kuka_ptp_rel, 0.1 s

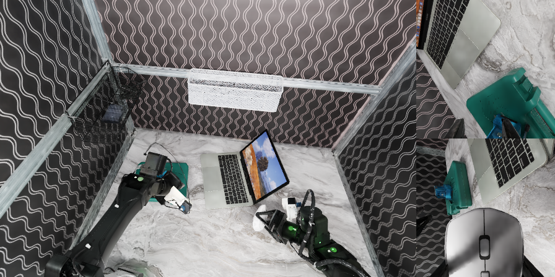R joints 23 58 27 -4 -29 62, 248 -113 139, 47 73 -50, -13 -50 -85, 58. L joints -9 75 61 -45 18 115, 315 203 170, 43 -38 -82, -64 51 -57, 36. Camera -60 76 876, 67 5 -74, 11 -99 3

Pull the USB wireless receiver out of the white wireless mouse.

R: PTP_REL {A1 1.71, A2 1.75, A3 -0.90, A4 5.92, A5 -1.02, A6 3.41}
R: GRIP(52.0)
L: PTP_REL {A1 -0.42, A2 -2.80, A3 -3.38, A4 3.60, A5 2.69, A6 -0.83}
L: GRIP(29.0)
